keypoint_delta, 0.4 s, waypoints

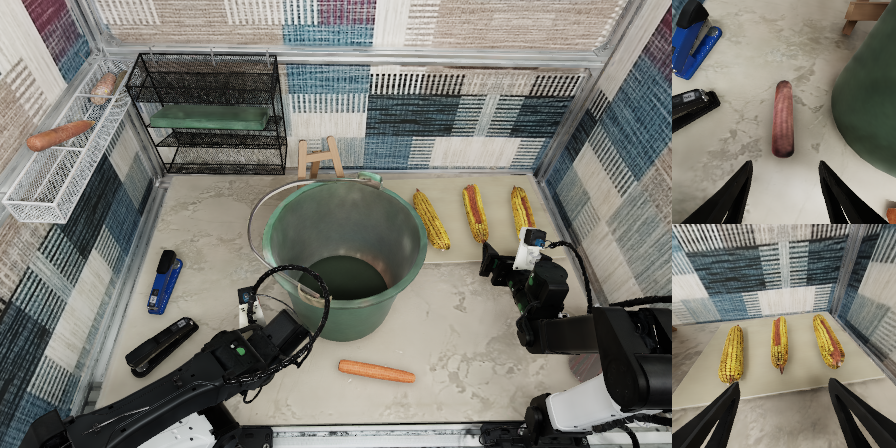R 402 768 532, 2 23 97, 100 6 -4, 93. L -151 798 332, -18 77 61, 96 1 27, 66. Camera 885, 1 79 62, 100 -1 0

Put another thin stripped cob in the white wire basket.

R500500500 L487566525507501499498501500
